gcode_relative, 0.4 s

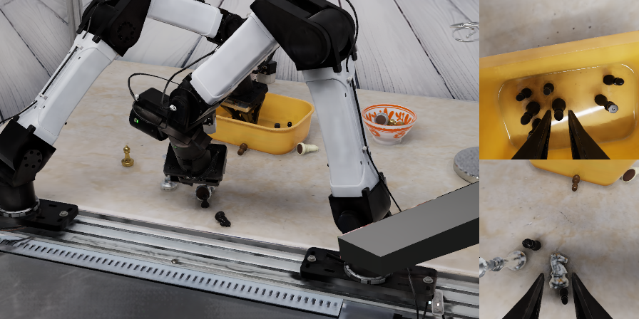R 174 28 38, 58 7 -81, 12 -99 0, 42. L 464 31 28, 30 -10 -95, -33 -94 0, 23. Camera -965 -406 731, 84 27 -47, 30 -95 0

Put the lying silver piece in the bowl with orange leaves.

T1 G91 G1 X3.7 Y-0.7 Z-10.2 A-0.2 B-0.3 C-0.3 S42.3
T2 G91 G1 X-60.3 Y21.0 Z38.0 A0.5 B0.4 C-28.0 S24.0
